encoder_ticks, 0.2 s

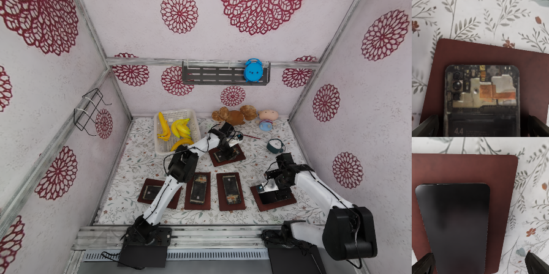R joints 4 72 42 -51 -2 -100, 217 -283 63, 16 3 -99, 95 25 16, 91. L joints -37 150 130 -46 13 23, 456 -86 22, 20 -43 -88, -90 -44 2, 92. Camera -135 67 876, 64 -1 -77, 1 -100 2
2097,2869,2520,1463,2028,914,91,1631,3749,3529,1528,2194,2309,92

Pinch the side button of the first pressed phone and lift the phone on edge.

2096,2867,2571,1378,2019,914,92,1631,3749,3529,1528,2194,2309,92
